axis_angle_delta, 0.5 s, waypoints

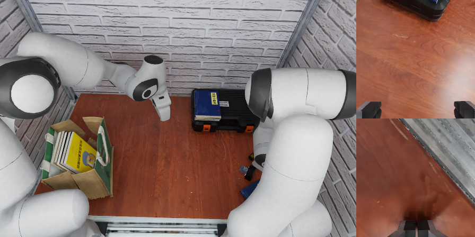R 253 -483 14, 0 0 -100, -65 -76 0, 2. L 503 41 185, 0 0 -100, -90 -43 0, 76. Camera -115 -40 891, 63 -1 -78, 1 -100 3

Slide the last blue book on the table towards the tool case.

right position: -0.4 0.2 0.1; rotation: 0.00 0.45 -0.90 0.5; gripper: 0.4
left position: 0.0 0.0 0.0; rotation: 0.97 0.07 0.23 0.1; gripper: 7.8
